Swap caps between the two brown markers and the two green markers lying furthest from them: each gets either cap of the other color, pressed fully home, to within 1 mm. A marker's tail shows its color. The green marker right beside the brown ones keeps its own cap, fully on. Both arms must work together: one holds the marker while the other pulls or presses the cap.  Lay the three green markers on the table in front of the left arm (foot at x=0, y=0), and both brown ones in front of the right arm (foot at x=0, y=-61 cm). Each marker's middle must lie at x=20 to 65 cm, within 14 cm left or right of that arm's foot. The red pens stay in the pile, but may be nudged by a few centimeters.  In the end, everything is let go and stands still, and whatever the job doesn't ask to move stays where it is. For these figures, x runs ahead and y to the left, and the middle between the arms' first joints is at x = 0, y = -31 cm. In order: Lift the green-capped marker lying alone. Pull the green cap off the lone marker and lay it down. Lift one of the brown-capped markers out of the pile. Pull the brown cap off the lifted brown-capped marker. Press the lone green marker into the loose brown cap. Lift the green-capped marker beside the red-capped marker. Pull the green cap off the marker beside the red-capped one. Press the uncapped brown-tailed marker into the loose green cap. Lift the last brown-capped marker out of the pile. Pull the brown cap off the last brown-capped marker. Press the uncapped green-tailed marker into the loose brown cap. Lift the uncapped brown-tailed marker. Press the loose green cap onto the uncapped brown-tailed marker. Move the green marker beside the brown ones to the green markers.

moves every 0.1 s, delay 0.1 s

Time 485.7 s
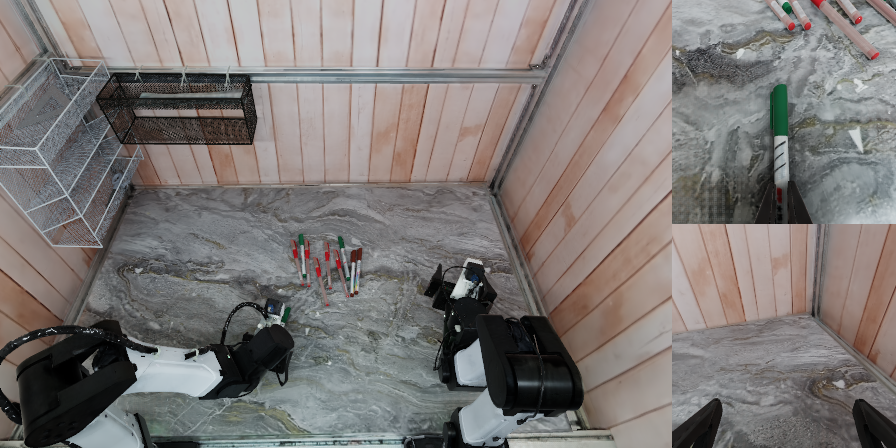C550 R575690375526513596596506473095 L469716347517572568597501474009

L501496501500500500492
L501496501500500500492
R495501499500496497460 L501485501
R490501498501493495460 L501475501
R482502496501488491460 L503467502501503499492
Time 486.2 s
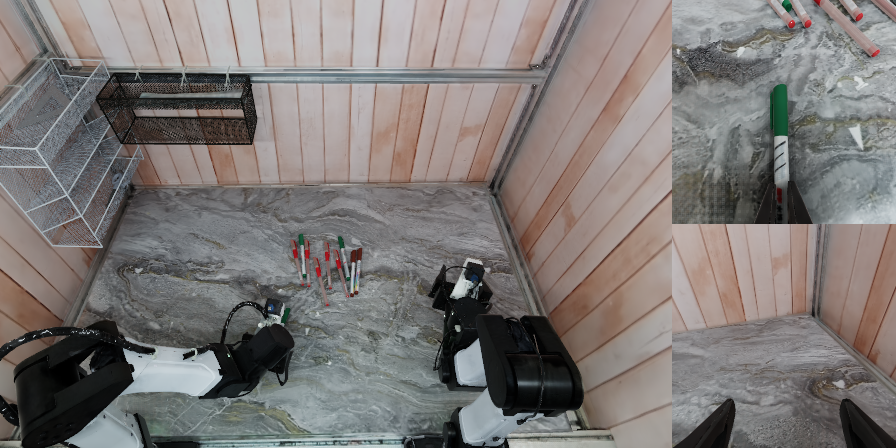C550 R575690375526513596596505474066 L468716346516573566596502474009

R477500494502484488480 L507458507503506497492
R473496494503481486489 L511461510505512496492
R470494495504479485500 L513467511505516496492
R469493495504478484500 L514475510505521496492
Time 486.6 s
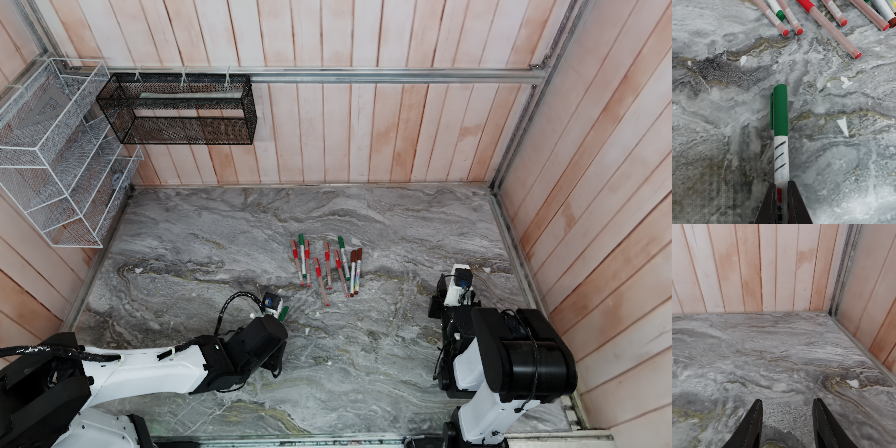C550 R569693373513514598599496488036 L467709345520576562594503466009

R468495494503477484500 L517478510505524495492
R468496493503477484500 L518478510506526494492
R468497492503477485500 L520478509507528494492
R468497492505477485500 L521478509508528493492
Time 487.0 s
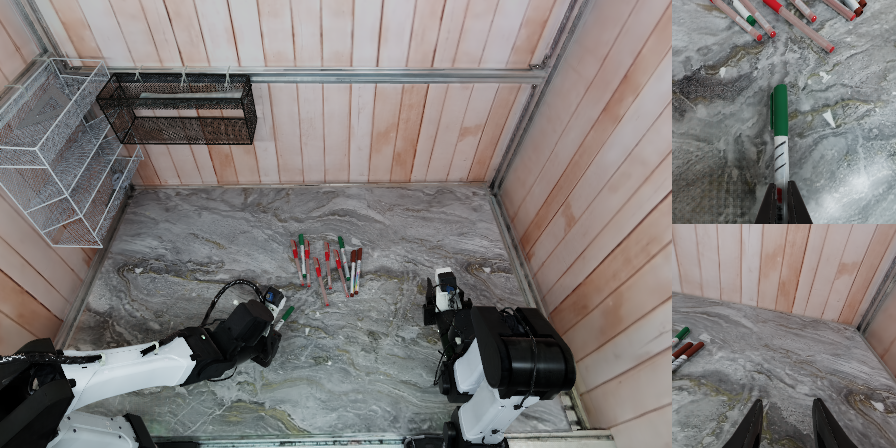C550 R560693372493513599598482509036 L467707345532579553585501447009

R468497491505477485500 L522477510508529492492
R467498491506477484500 L522475511509529491492
R467499490506477484500 L523474511510529491492
R467500490506477484500 L525472512510529491492
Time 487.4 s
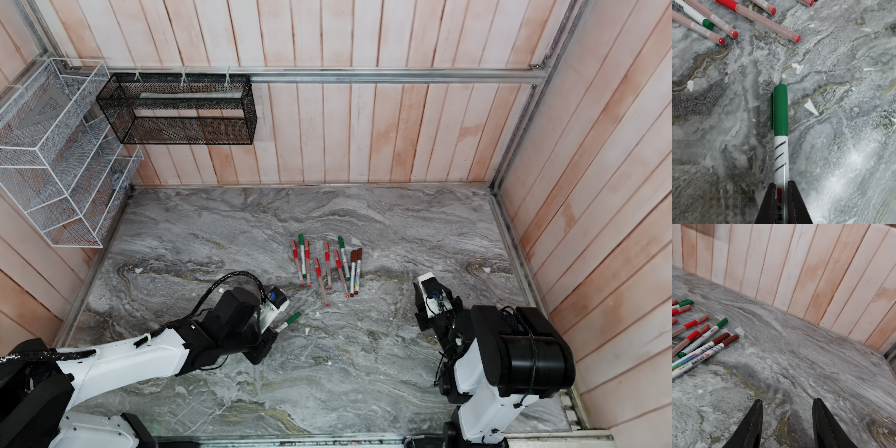C550 R552693370474513596591469529036 L468708345545580540569498428009

R466502490506477484500 L525472513510529491492
R466503490505477484500 L523474513509529492492
R465504491504476484500 L521477511508529493492
R465503492503476485500 L519479509508526493492
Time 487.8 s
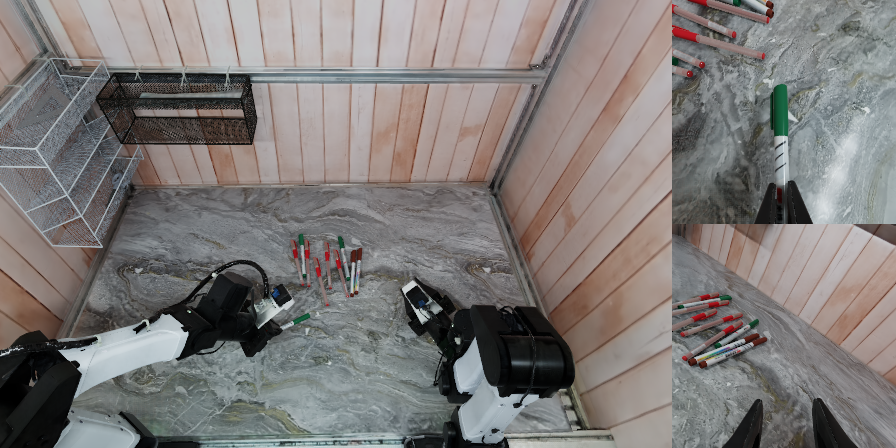C550 R543694368457514589577455545036 L471705346557578527548495413009

R466503491503476485500 L518481509508522493492
R466506490501476485500 L515483508508515494492
R467510488500477484500 L514484509508510494492
R467510488499477484500 L512484511508506494492
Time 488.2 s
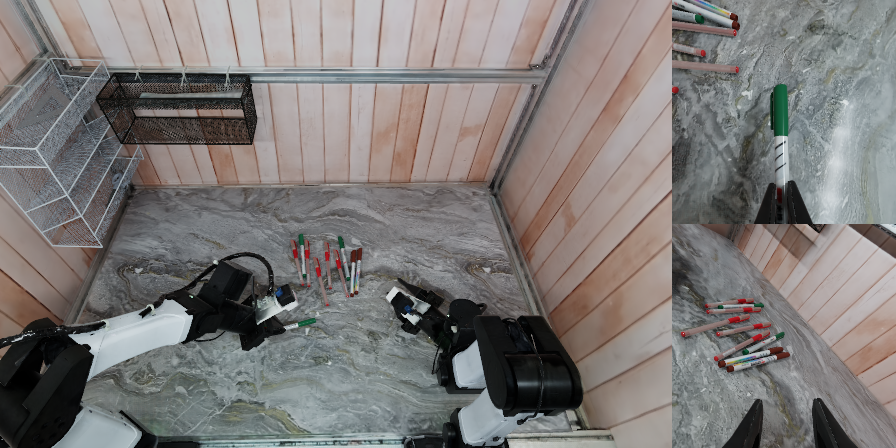C550 R534693366439518577556441558036 L473704345563577515530494405009

R467512487499477484500 L511484513508503494492
R468512487498477484500 L511484515508502494492
R469513486498477484500 L511484515508501494492
R470512485498477484500 L510485515507501495492
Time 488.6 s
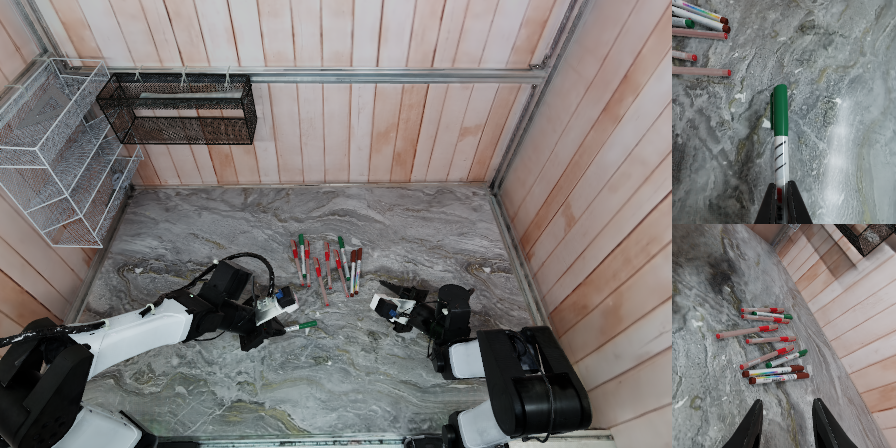C550 R526694365429526565536434566036 L473703345564576514528494404009

R470512484498477485500 L508489512506500496492
R470512483498477485500 L506492509504500497492
R471511482498477485500 L503496505503500498492
R469511481498478485500 L501498502
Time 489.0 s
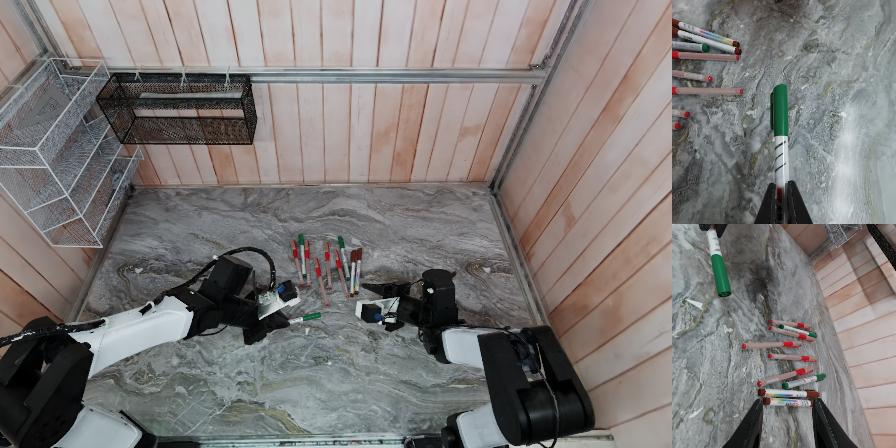C550 R517696363422537550511429570036 L476700348566573517527498404009

R467513480498478485500
R468515479497483488500
R473516482496489490500
R479514486496494493500
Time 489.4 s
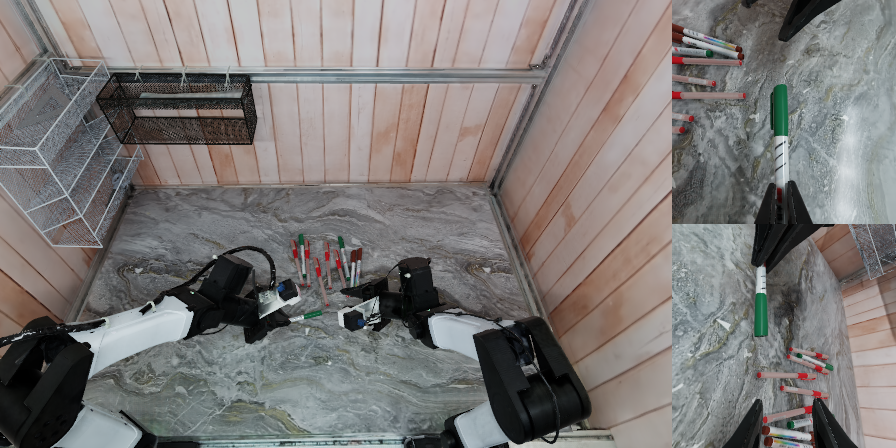C550 R506697359418546534488428568036 L476700349567572518527499404009

R484510492497497495500
R486506496498499496500
R488505497498500497500
R488503498
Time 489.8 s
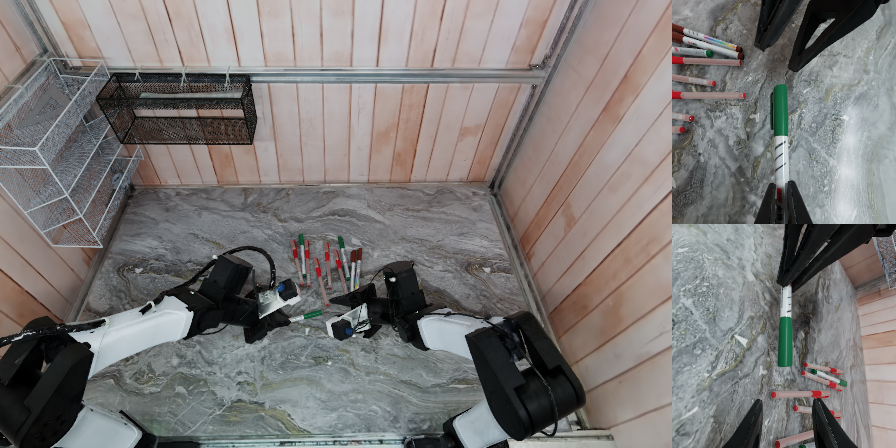C550 R501700356419550529481429568036 L476700349567572518527499404009

R489502499
R489501500
R489499500
R490499500
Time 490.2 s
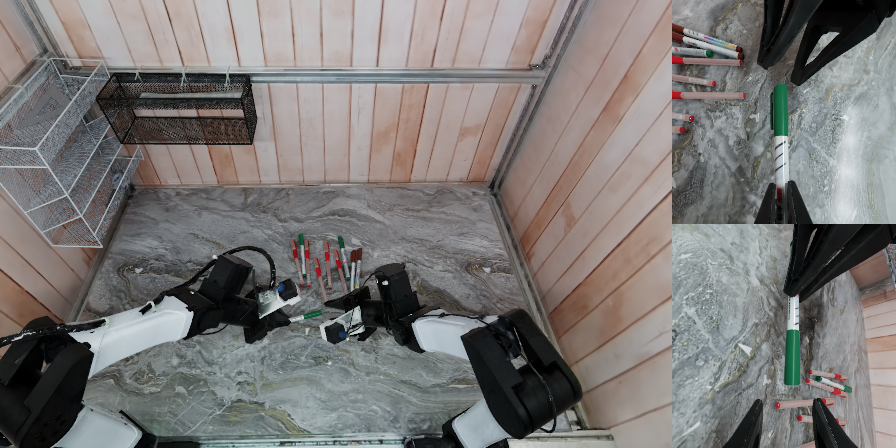C550 R498701354420552529479430568036 L476700349567572518527499404009

R492498501
R495499502
R496499502
R496499501
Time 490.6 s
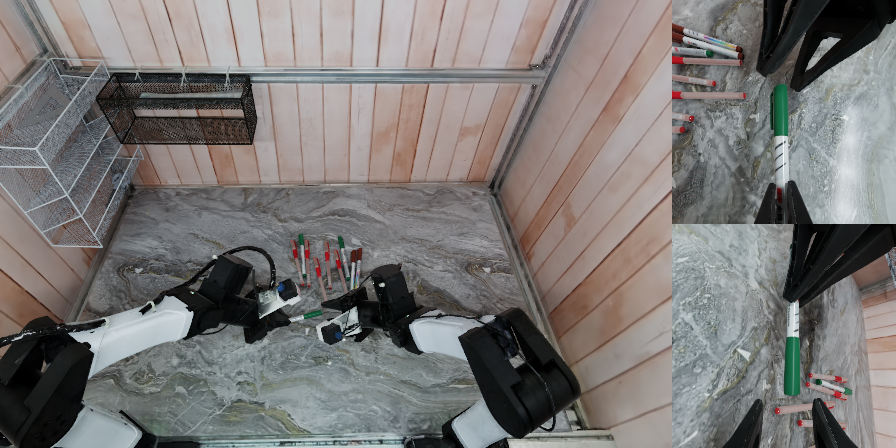C550 R497701354420552529479430568036 L476700349567572518527499404009

R496498501
R496498501
R497499501
hold
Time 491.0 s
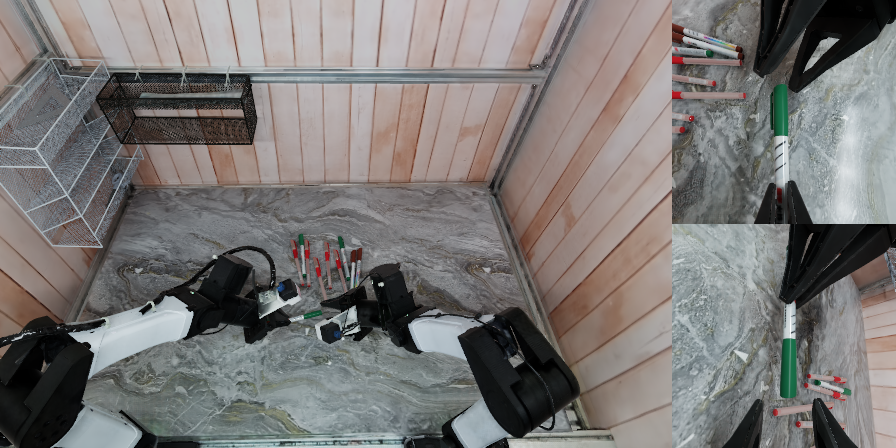C550 R496700355420552530480430569036 L476700349567572518527499404009

hold
hold
hold
hold
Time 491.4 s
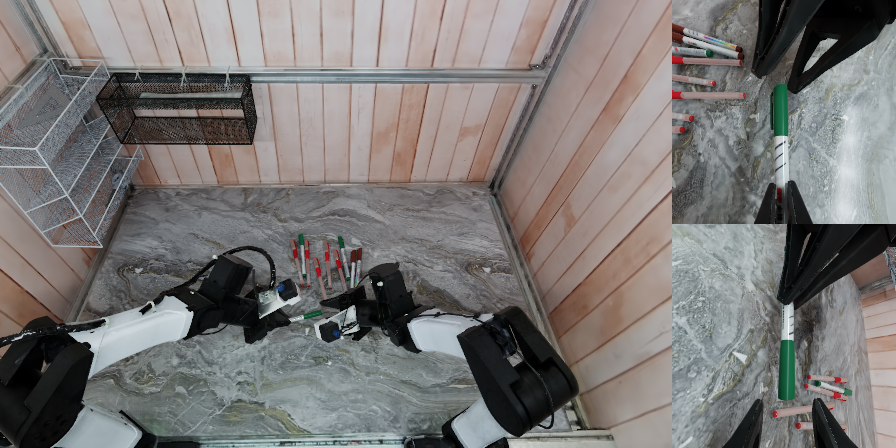C550 R496700355420552529480430569036 L476700349567572518527499404009

R492503499
R484506500
R480505499
R481501500
R488496503503502502500
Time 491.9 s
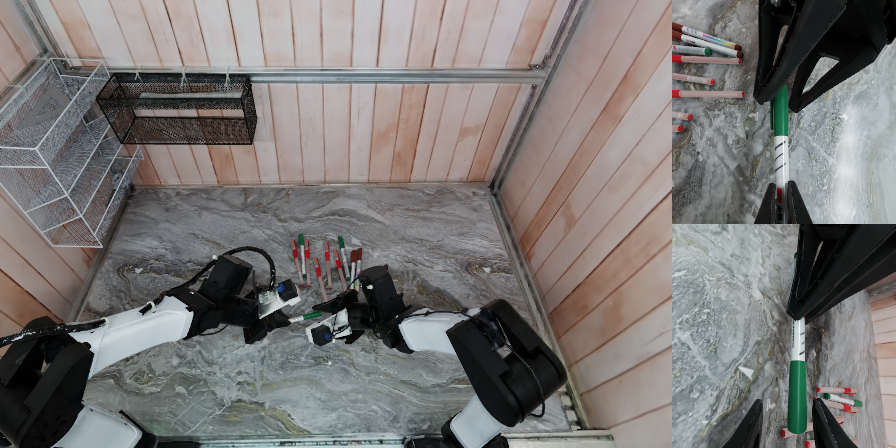C550 R491703353420554527478433570036 L476700348567572518527498404009

R494494505503502503500
R499495506502502502500
R500496504
R500497504502501501464
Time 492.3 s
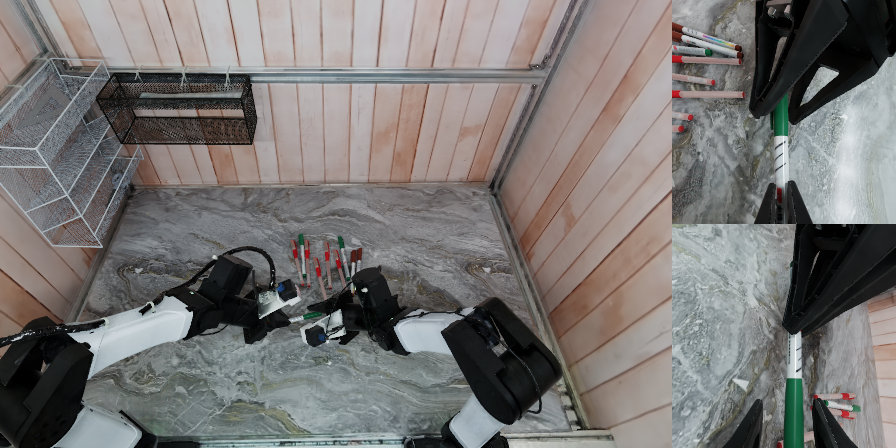C550 R489703353420553528479432570036 L476700348567572518527499404009

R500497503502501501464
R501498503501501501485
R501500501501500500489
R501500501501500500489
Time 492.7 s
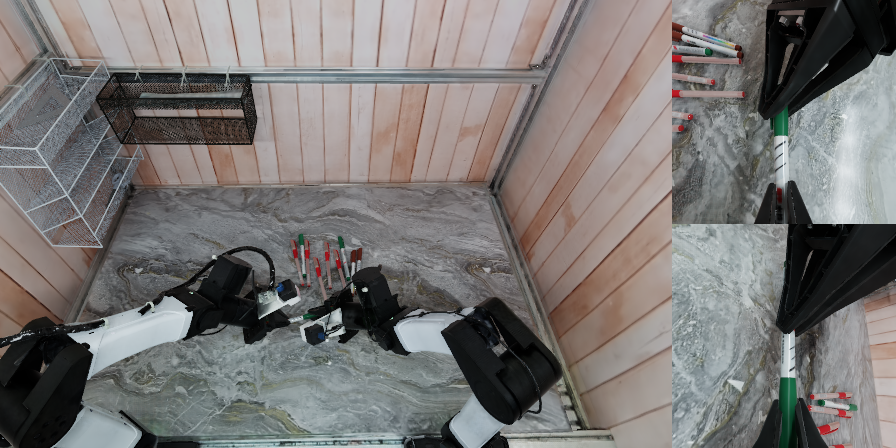C550 R489702354419552529480431570011 L476700348567572518527498404009

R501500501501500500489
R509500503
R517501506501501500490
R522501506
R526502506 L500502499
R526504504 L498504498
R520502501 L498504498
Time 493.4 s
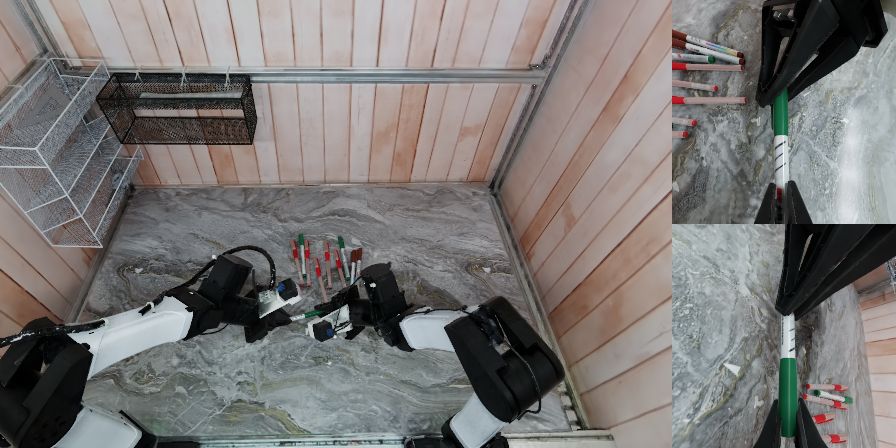C550 R494702357420551530482430569005 L477699349568571518526500403009

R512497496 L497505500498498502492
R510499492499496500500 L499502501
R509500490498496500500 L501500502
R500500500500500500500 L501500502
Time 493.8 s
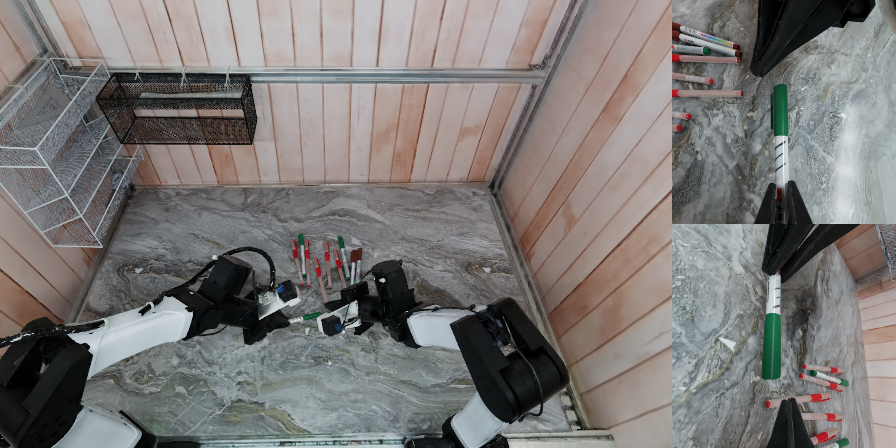C550 R499702360421551533483429569000 L476700348567573517527499404009

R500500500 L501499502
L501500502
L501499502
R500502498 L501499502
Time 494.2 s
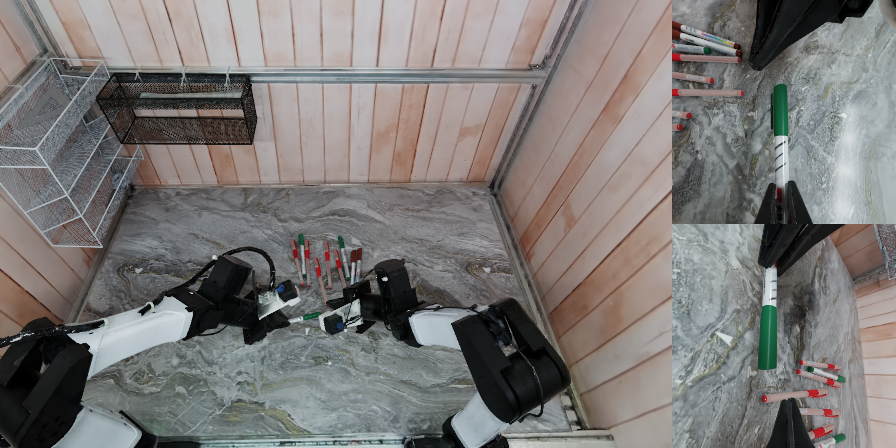C550 R499701361421551534484428568000 L476700348567573517527498404009

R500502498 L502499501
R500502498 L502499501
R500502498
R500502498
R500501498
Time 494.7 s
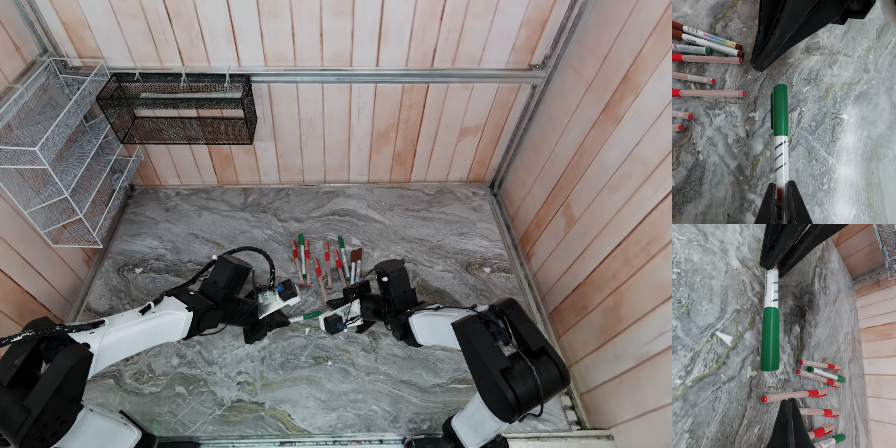C550 R499702361421551534484428568000 L476700348567572518527498404009

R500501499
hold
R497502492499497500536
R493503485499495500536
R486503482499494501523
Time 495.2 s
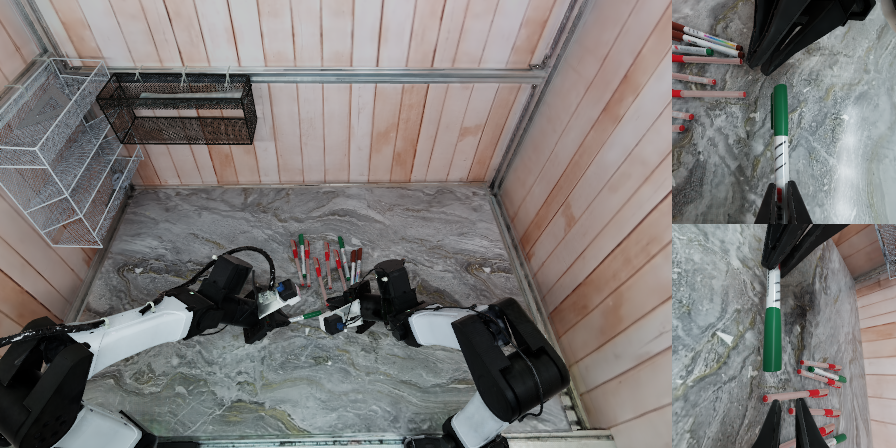C550 R499702360421551534483429568023 L476700349567572518527499404009

R480503479499494501500
R478502483499496501500
R479501488
R482502493
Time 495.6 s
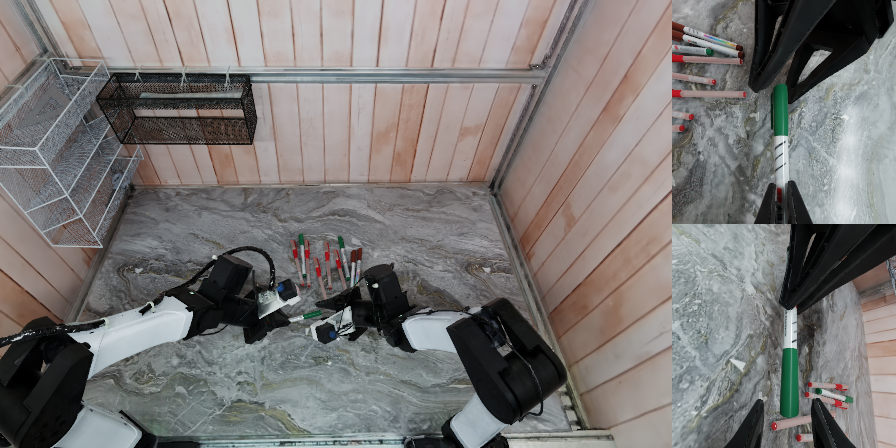C550 R493702355419551528479430568035 L476700349567572518527499404009

R484500497
R490499501502503500500
R494497503502503500500
R497495505503502501500
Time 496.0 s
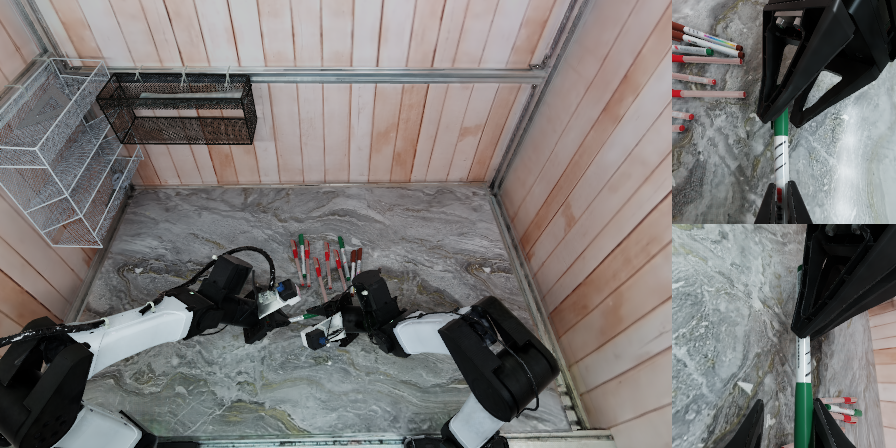C550 R488704352419552527479431569035 L476700349567572518527499404009

R498496504503501501500
R497495504503501501500
R498496503503501501465
R498497502502501500465
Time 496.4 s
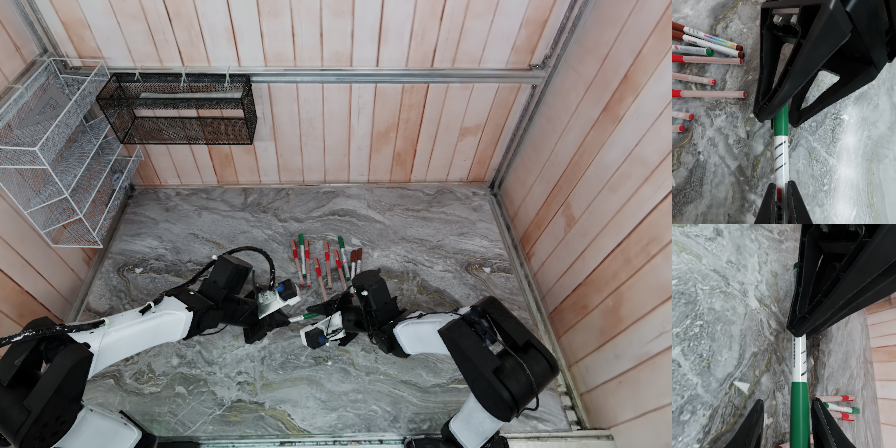C550 R488703353419551529480430568024 L476700348567572518527498404009

R499499500500500500486
R499500499500500500489
R499500499500500500489
R499500499500500500489
R502500500
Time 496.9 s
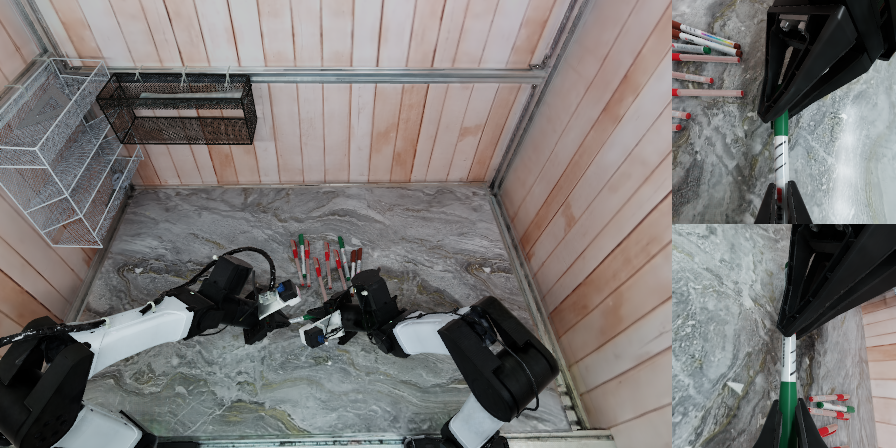C550 R488702354419551530480429568011 L476700348567572517527498404009

R504500500
R506500501
R508500501
R510500502
R511500501
R513501502
R515502503
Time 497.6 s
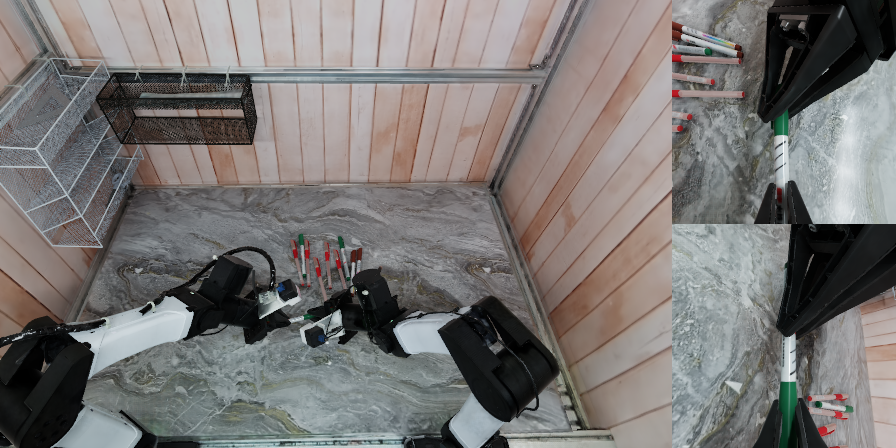C550 R488702354419550530481429567011 L476700348567572518527498404009

R515502502
R513503501 L498501499
R513504501498501498490 L498502499
R513504501498502498490 L497502499
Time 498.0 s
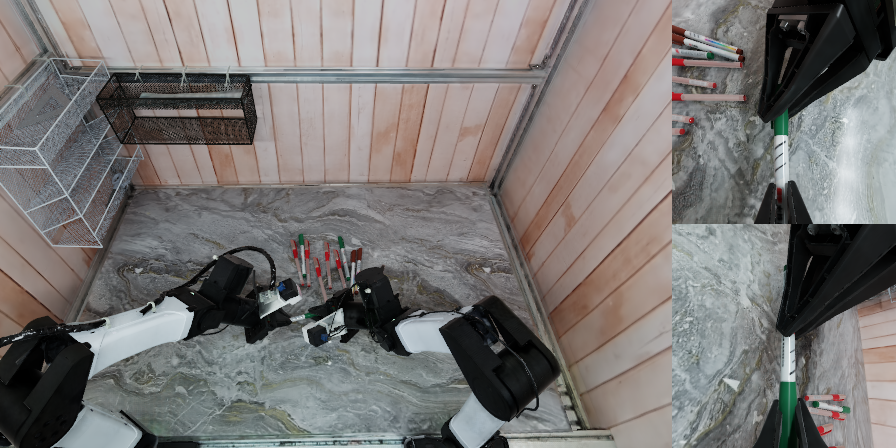C550 R489702354418549529480428566011 L477699349568571518527498404009

R512504501498502498490 L497502499
R512504501498502498490 L497502499
R511505501498502498490 L497502499
R510506501498502498490 L496503499
R510507501498502497490 L496504499
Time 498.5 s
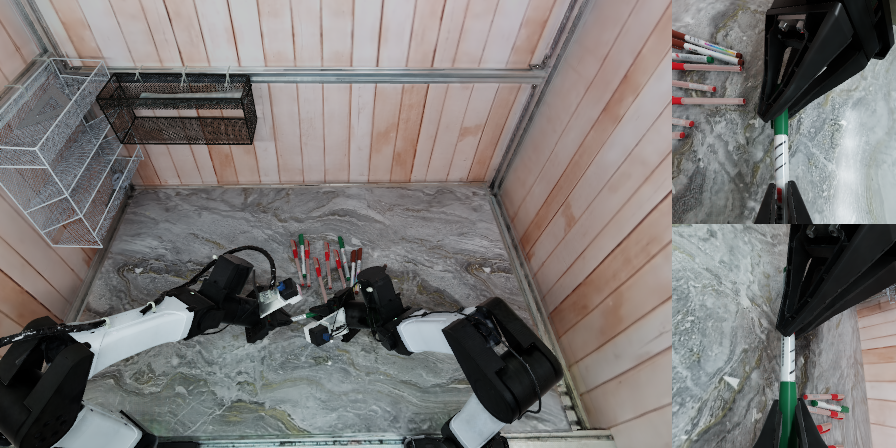C550 R489701354417548528480428566011 L477699349569570518527498404009

R509507501498502497490 L496504499
R509507501499503497490 L495504499
R507506501499502497490 L496504499
R502504498 L498502499
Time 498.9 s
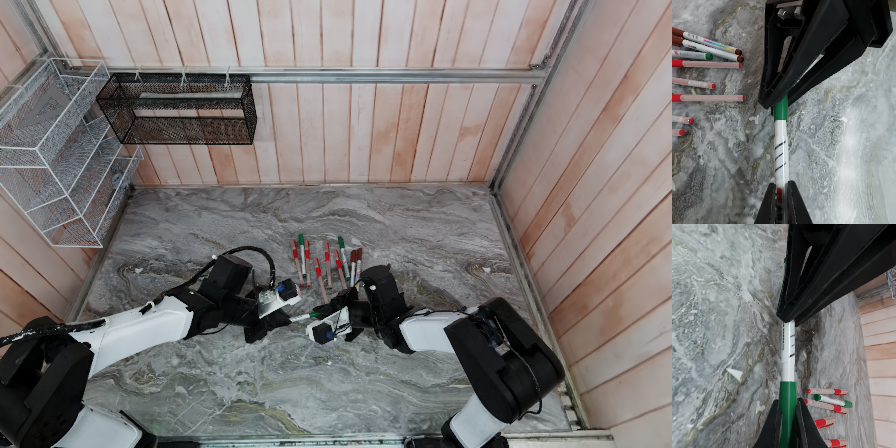C550 R492702355418550529481430568011 L476700348567572517526498404009

R500502499
hold
hold
hold
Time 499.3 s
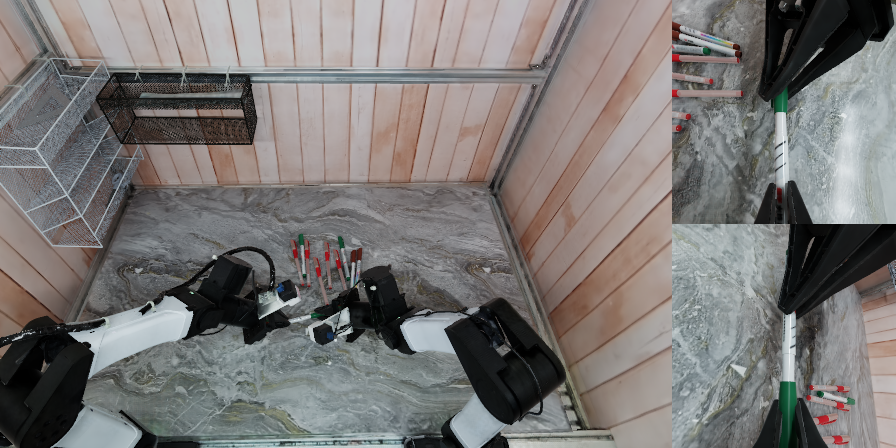C550 R492702355419551529480430568011 L476700348567572517526498404009

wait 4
R506500499500499500490
R511500498500497500490
R510501497500496500490
R511503499499498500490
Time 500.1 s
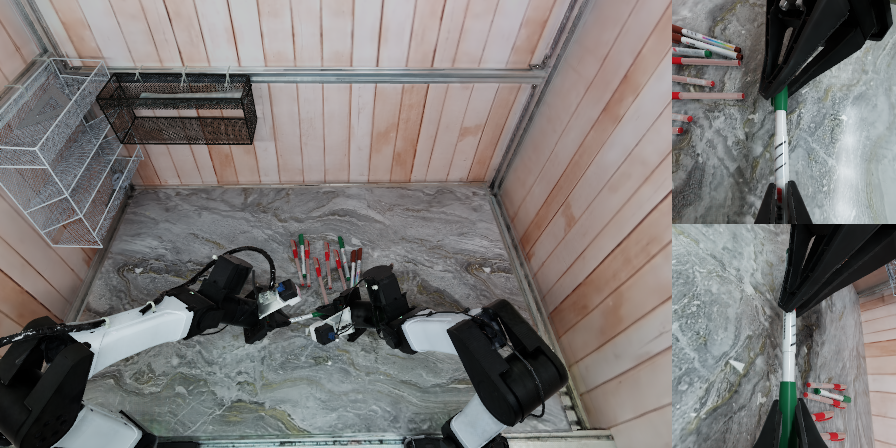C550 R495702356420551531480428567011 L476700349567572518527499404009

R507502497498497501490
R505500497498497502490 L501499498
R503495499499497504490 L501499498
R503493501500497505490 L501499498
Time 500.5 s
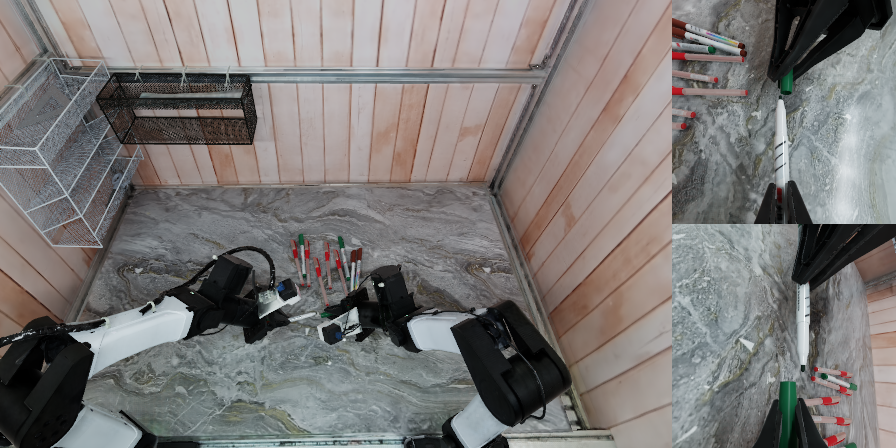C550 R499704356422554531478430568011 L476700349566573519528499404009

R502491500500497505490 L501499498
R500491499500496505490 L501499498
R497490497500496506490 L501499498
R495489497500496506490 L501499498
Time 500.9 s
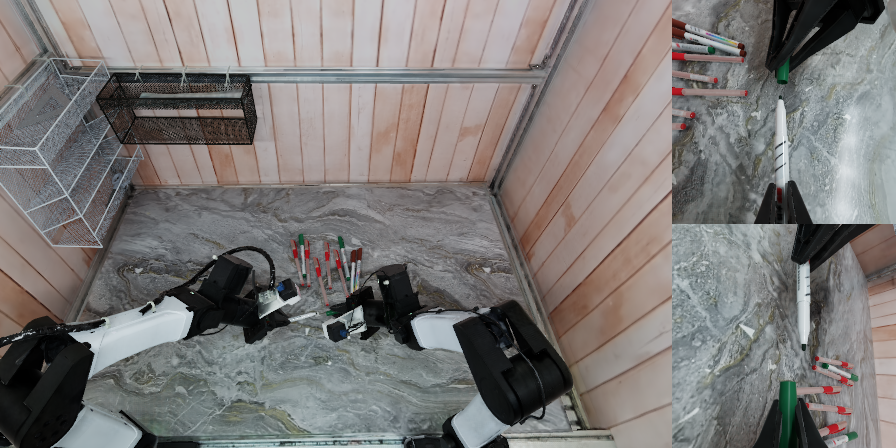C550 R501705358423555532479431569011 L476700349567572518528498404009

R493489496500495506490
R493488497501495506490
R493488497501496506490
R493488498501496506490
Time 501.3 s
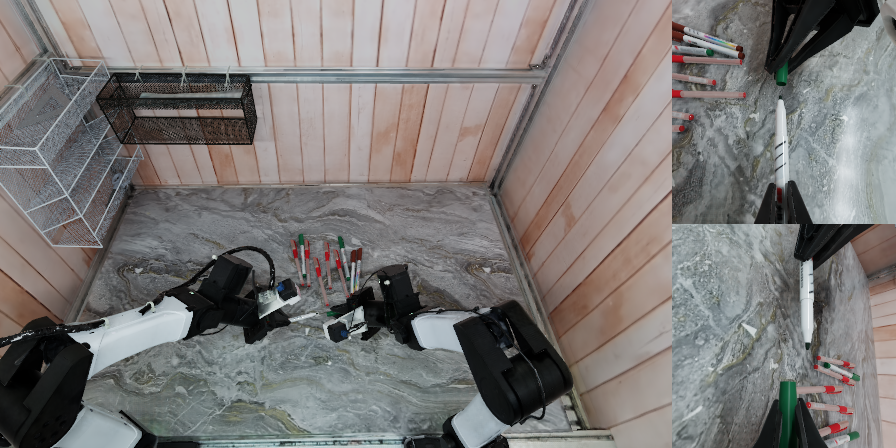C550 R501705357423555531479431569011 L476700348567572518528498404009

R494489498501496506490
R495491500501497505490
R496494501501498503490
R497496501
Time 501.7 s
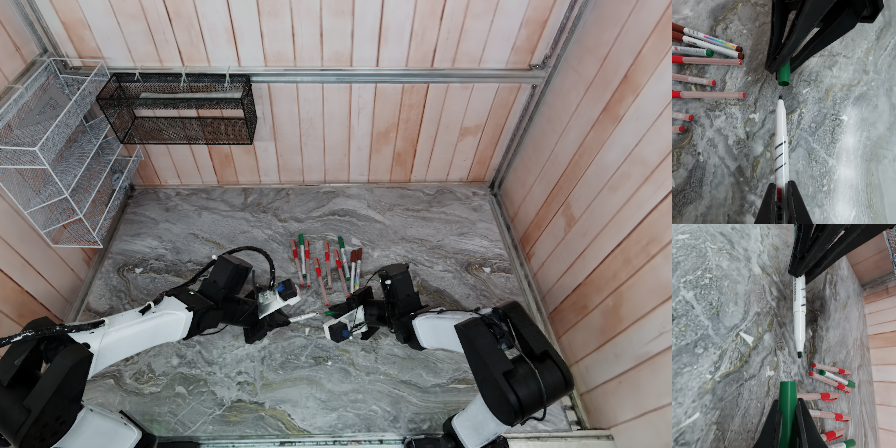C550 R500703356420552529480430568011 L476700348567572518527498404009

R499498501
R499499502
R499499502
hold
R500499502
R500499502
R500499502
hold
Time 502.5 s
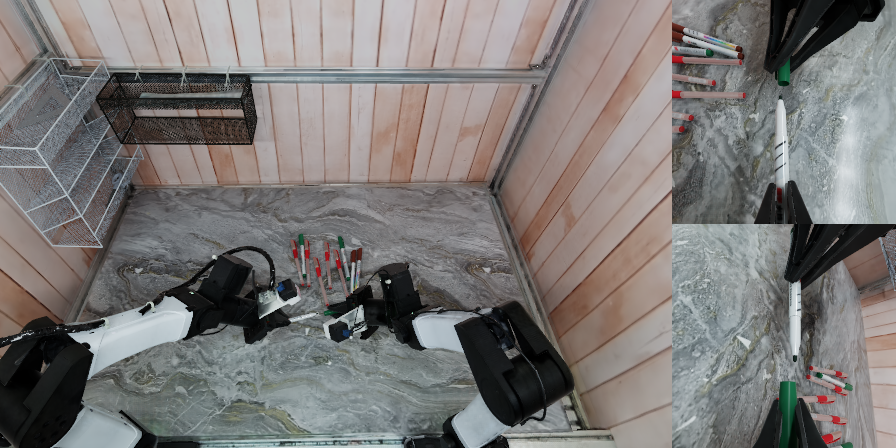C550 R500702357419550529480429568011 L476700348567572518527498404009

hold
hold
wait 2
R506501500497505501490 L493502498500496500492
R511500500496508502490 L486502495500492501492
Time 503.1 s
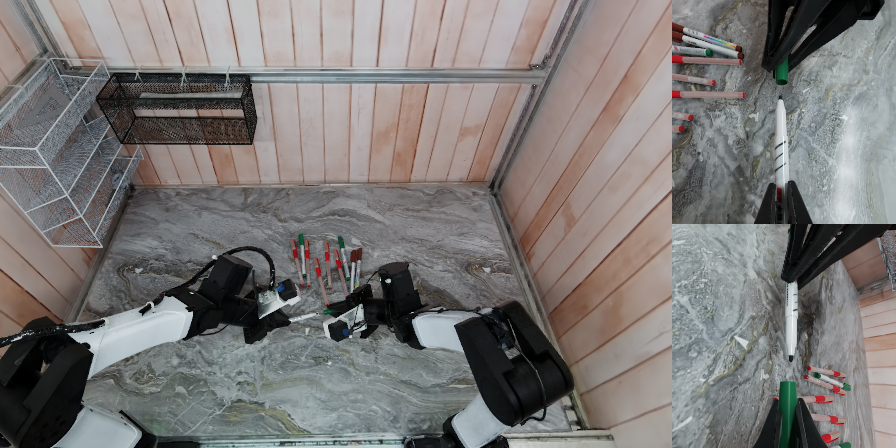C550 R500702357419550529480429568011 L476700348567572518527498404009

R511500496493514503490 L484503494500485500492
R510501491491518504490 L486501499502478500492
R507503489489521505490 L489501503502474500492
R504503490489523506490 L491501505502472500492
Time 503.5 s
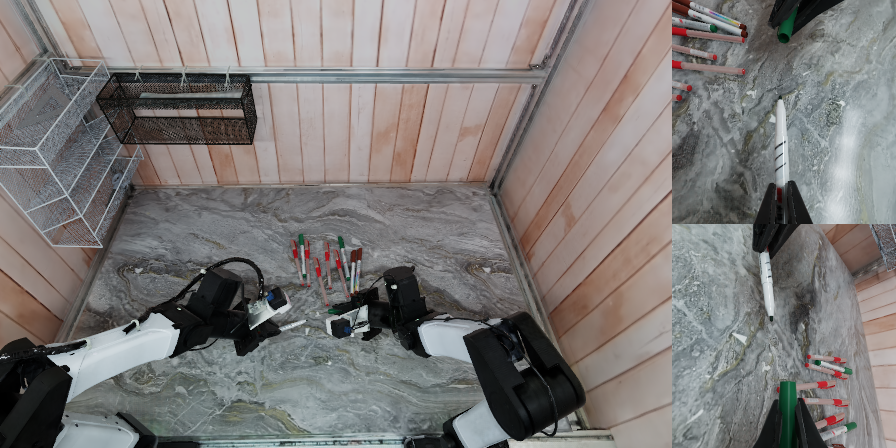C550 R502701356421550536491433574011 L470702343564573524538497408009

R504503492489525507490 L491500508503470499492
R505503494489526507490 L489500509503469499492
R506504495489527507490 L488499509503468499492
R507505496489527507490 L488498510504467499492
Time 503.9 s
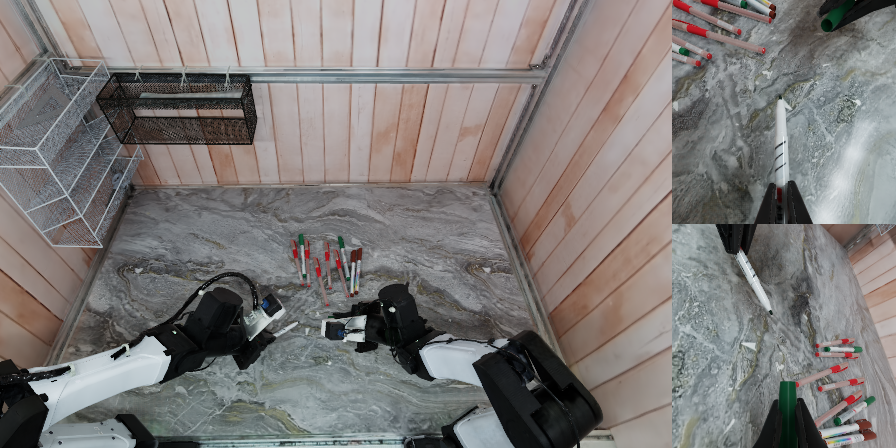C550 R502702351427551546511442581011 L467704341555575538559498419009

R508505496490528507490 L487498509504467499492
R509505496490528507490 L486499508504466499492
R509504496490528507490 L484499508504466498492
R511504497490529508490 L483499507504466498492
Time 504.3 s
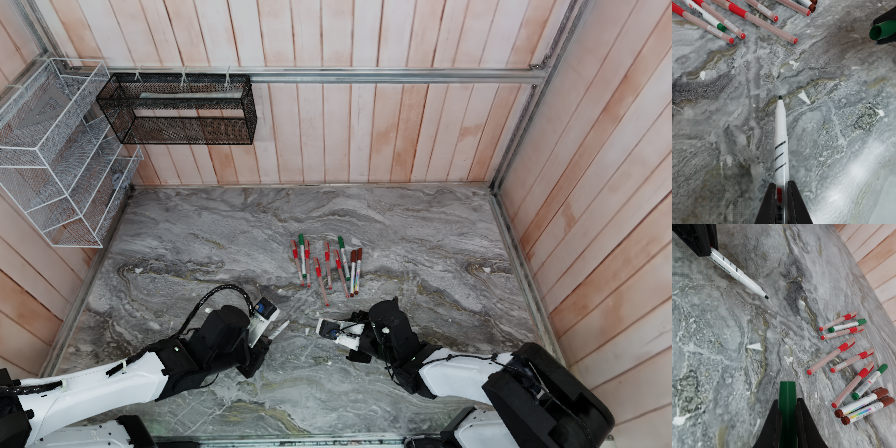C550 R502703348435552555532453582011 L465705339543575551577499436009

R512506496489529507490 L481501506504466499492
R514509494489529506490 L480503505503466500492
R515509493488529505490 L479507504503467501492
R515509494489529505490 L479511504502468502492
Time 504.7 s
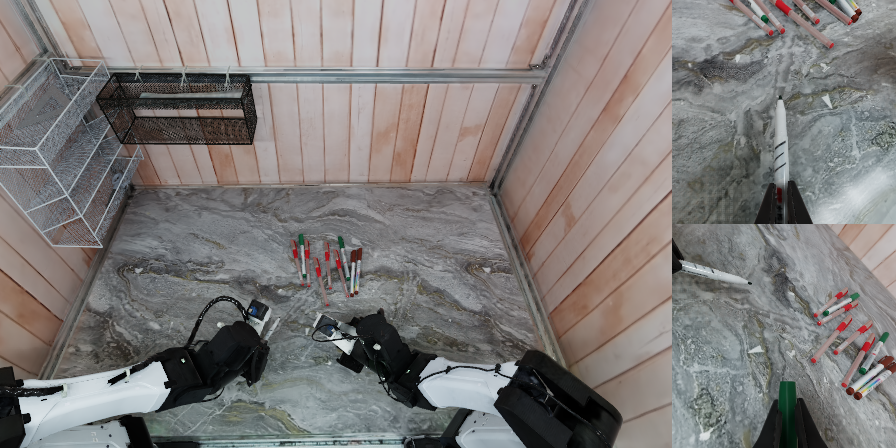C550 R502703345445554563553464577011 L462706338529573561591499458009

R515507495489529505490 L483519505503475501492
R513503496490530506490 L488524507504481500492
R511499497491530507490 L492523508505487500492
R511499497491530507490 L496519507506491499492
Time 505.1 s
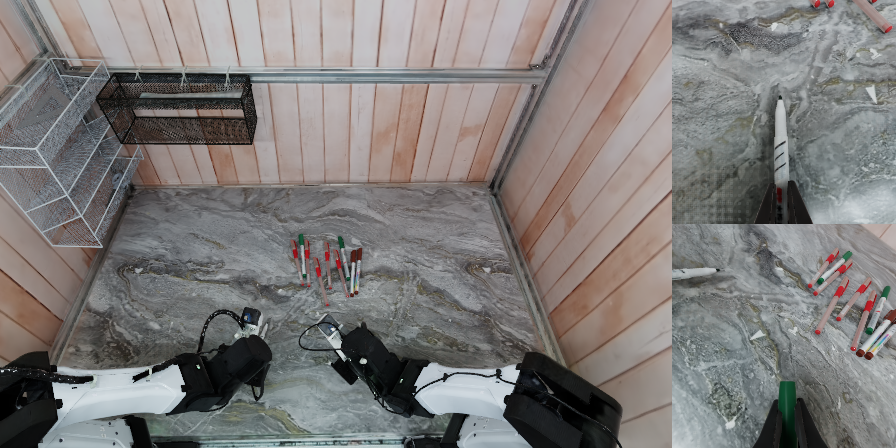C550 R503706341458561567572477566011 L458714337514576564597501477009

R513501496491529506490 L500506508507494498492
R514504495490529505490 L499502507505496499492
R515508493490529503490 L497501505504496501492
R515510492490528503490 L497501504503497502492
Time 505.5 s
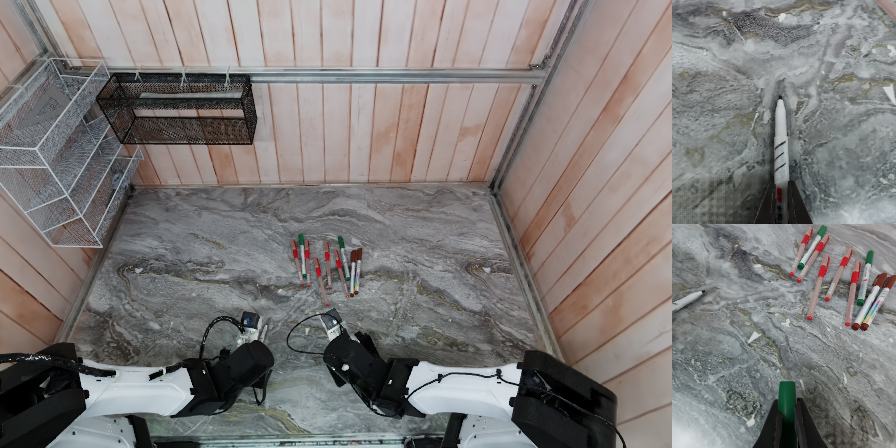C550 R503704339469565569587490548011 L458716338514573566598499480009

R516513492491526502490 L497501504503496502518
R516515493492525501490 L497500504503497502518
R515524496495519500490 L497499503503497502515
R512531498498514499490 L497499502501498502500
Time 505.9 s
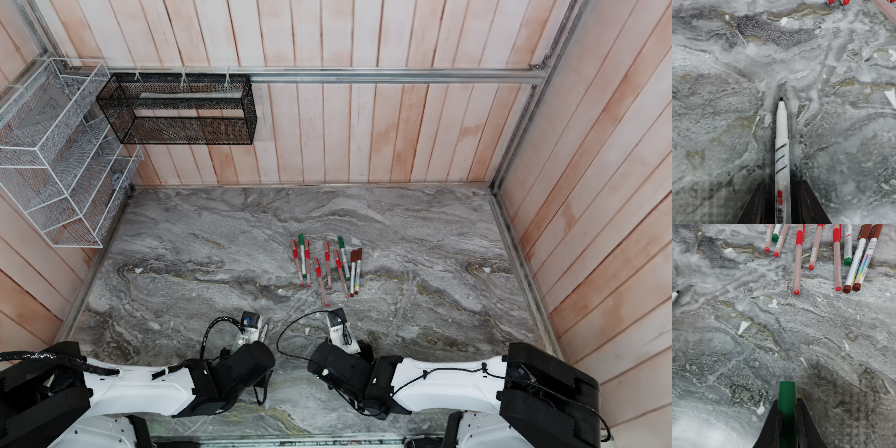C550 R504707336481572567596499528011 L458717339513572568598500481025

R511530500501509498490 L498492501
R510527501503506498490 L498485501
R508515502504503498490 L499476501
R506507503505502498490 L501468502
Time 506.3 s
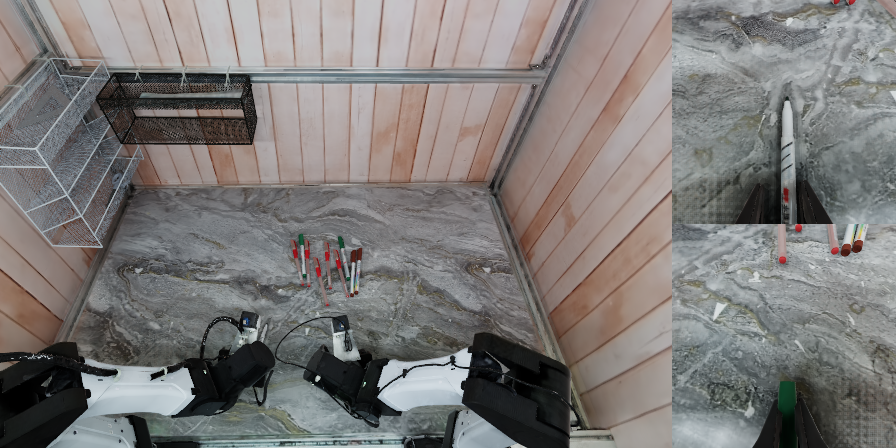C550 R506716335487575565598500520011 L457715339511573568598501482026

R506503503505502498490 L501468502
R508504502504502496490 L498473500
R510504501504501495516 L496484499
R511504501504501495516 L496491499
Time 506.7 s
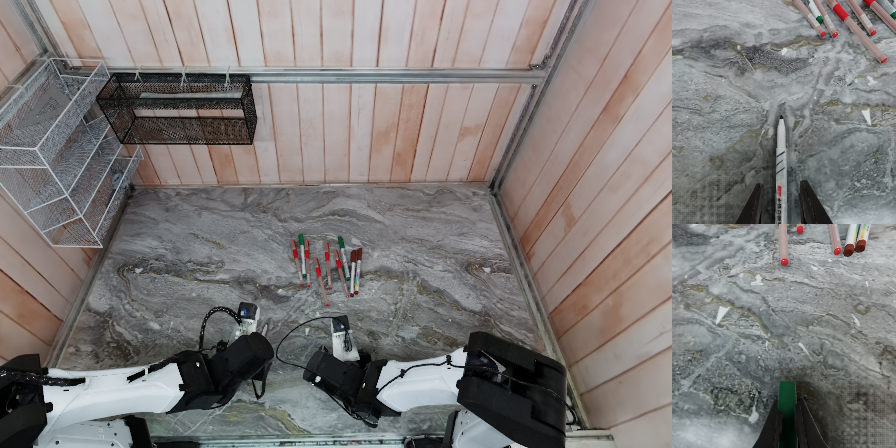C550 R505716335485574566598502519012 L458707340513572569598500482026

R509503501503501496513 L497494499
R507501501502501497500 L499493501
R503491501 L501492502
R502482500 L502491502
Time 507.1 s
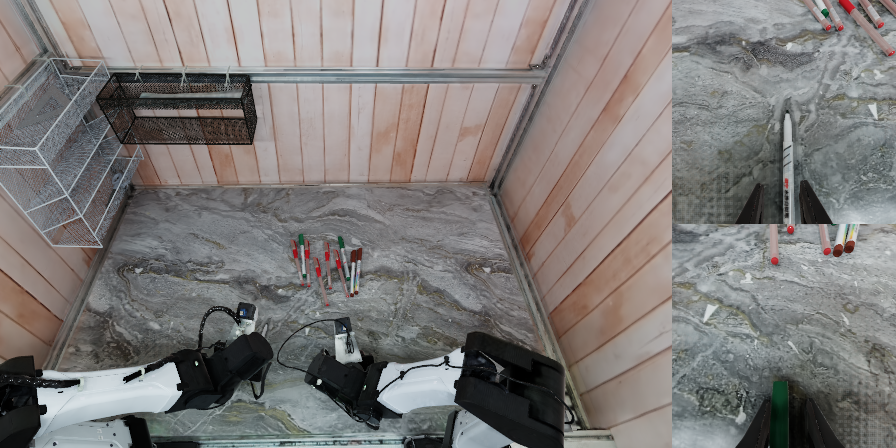C550 R507716336488573568598499518025 L457707339510573567598502482026

R503469504501500499520 L502494502
R501457509501501500520 L501497501
R505465524501504499511
R511480535500506497500
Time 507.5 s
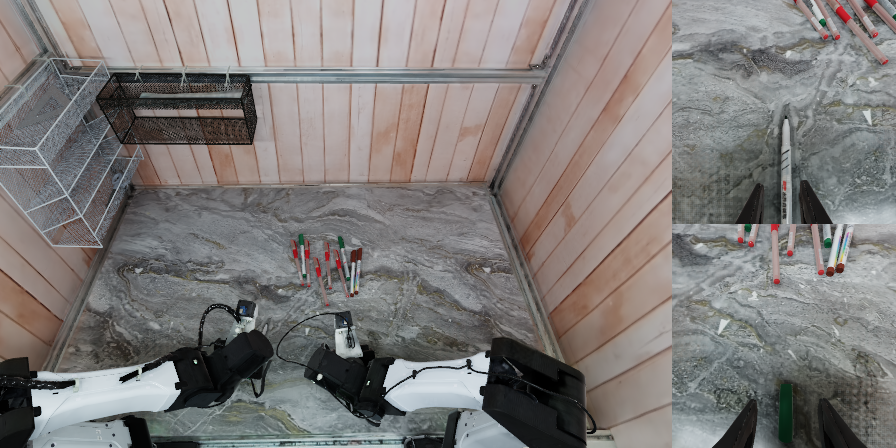C550 R506706338487571569599502516044 L457705339511572568599502483026

R515494536499506495500
R511498536498504496500
R505497538498503498500
R500494538498502501500
